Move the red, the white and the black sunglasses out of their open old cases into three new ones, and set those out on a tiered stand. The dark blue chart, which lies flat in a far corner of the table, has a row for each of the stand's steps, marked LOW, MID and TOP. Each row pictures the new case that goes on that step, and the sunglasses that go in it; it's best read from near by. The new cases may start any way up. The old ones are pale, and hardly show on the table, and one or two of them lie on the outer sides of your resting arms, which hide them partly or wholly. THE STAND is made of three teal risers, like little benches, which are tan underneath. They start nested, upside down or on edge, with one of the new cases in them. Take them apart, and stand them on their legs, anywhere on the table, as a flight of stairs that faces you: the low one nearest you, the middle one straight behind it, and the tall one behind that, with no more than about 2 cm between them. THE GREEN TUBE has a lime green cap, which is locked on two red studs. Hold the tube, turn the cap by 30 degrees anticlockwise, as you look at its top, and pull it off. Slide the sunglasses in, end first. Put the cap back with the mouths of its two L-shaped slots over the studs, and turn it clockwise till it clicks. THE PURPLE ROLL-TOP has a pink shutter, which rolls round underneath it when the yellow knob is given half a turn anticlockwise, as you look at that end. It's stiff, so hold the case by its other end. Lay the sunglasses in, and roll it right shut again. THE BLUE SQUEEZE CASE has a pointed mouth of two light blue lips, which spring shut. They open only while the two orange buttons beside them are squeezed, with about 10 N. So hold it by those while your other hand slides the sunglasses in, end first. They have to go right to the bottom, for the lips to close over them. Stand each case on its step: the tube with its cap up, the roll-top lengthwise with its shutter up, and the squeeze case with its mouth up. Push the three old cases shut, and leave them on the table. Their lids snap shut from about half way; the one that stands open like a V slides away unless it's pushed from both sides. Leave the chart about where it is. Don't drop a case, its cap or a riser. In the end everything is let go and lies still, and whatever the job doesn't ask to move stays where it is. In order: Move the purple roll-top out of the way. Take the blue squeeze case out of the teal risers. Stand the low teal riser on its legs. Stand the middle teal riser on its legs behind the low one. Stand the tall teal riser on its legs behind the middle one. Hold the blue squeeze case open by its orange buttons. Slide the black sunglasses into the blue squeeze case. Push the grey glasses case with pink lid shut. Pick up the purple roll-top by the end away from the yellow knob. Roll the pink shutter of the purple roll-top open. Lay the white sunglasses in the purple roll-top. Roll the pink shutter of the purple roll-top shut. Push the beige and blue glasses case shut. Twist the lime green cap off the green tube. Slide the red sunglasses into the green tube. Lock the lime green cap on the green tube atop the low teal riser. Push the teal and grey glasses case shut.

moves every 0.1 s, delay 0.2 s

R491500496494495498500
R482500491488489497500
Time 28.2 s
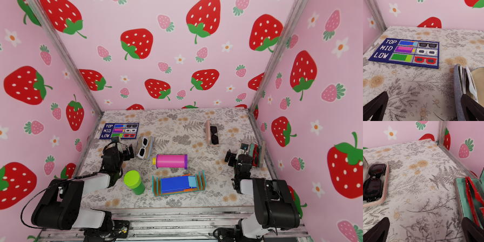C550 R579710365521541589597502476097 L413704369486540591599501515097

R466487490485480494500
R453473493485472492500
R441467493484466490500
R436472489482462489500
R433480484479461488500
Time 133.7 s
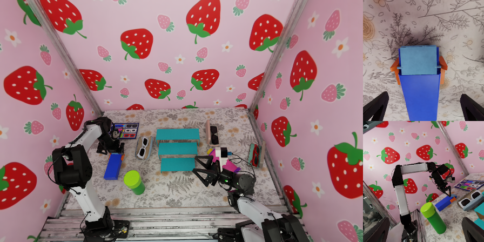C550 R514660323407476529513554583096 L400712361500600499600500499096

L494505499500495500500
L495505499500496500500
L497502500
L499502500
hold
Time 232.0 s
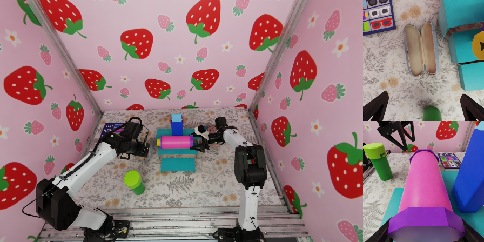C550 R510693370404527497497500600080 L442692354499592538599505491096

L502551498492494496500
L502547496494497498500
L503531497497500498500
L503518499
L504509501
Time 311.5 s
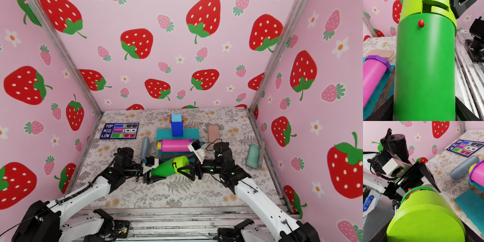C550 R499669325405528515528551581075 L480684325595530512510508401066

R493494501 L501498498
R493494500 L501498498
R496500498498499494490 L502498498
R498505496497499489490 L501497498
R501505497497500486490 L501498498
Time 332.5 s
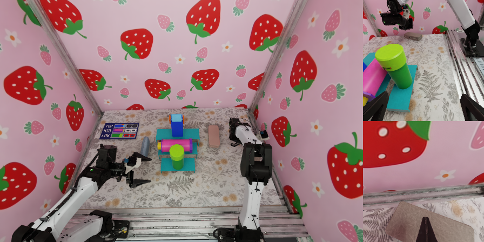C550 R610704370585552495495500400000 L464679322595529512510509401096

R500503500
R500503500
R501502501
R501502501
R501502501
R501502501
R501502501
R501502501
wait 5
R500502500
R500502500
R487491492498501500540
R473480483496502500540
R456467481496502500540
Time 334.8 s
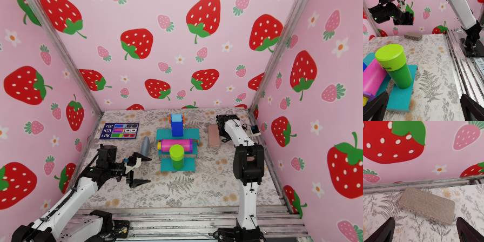C550 R589688369585553500497505400093 L464679322595529512510509401096

R499501486494503500500
R500502488494502500500
R500502490495501500500
R500501491495501500500
R500501491495501500500
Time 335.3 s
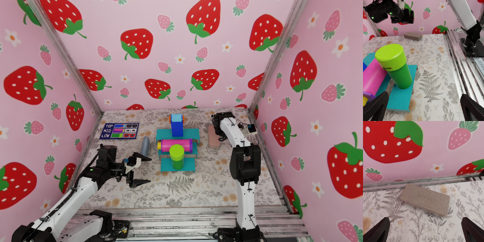C550 R588688368585553498495504400096 L464679322595529512510509401096

R500501491495501500500
R501500492494500500500
R501500492494500500500
R501499492494500500500
R501499492494499499500
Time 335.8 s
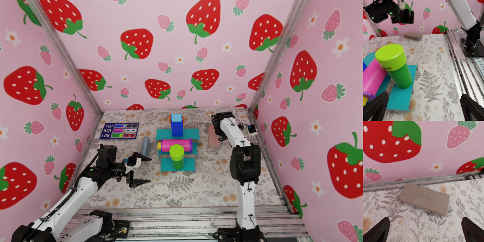C550 R588688368584553498494505400096 L464679322595529512510509401096

R501499492494499499500
R501498493495499499500
R501496495496500499500
R501495495496500499500
R501495495496500499500
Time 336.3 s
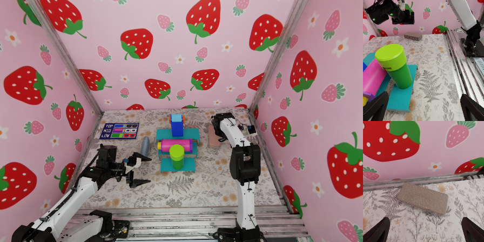C550 R588689367584553497494503400096 L464679322595529512510509401096

R501495495496500499500
R501495495496500499500
R501495495496500499500
R501496495496500499500
R501497494496500499500
R501497493495500499500
R501498493495500499500
R501498493495500499500
R501498493495500499500
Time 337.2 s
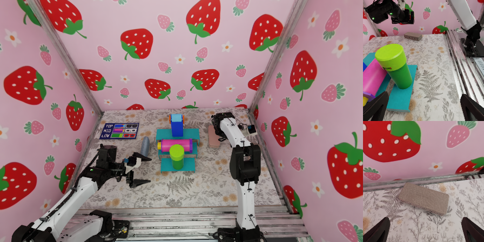C550 R588689367584554497494504400096 L464679322595529512510509401096

R501498493495500499500
R501498493495500499500
R501497493495500499500
R501497493495500499500
R501497493495500499500
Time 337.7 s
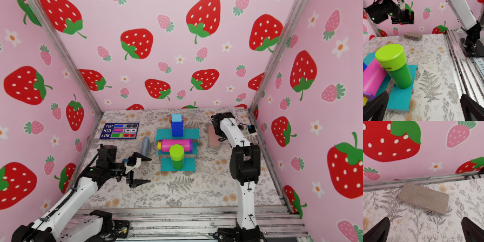C550 R588689367584554497494504400096 L464679322595529512510509401096

R501497493495499499500
R502497493495500499500
R501497493495500499500
R501497493495500499500
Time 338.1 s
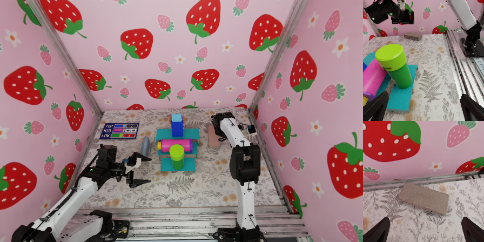C550 R588689367584554497494504400096 L464679322595529512510509401096

done
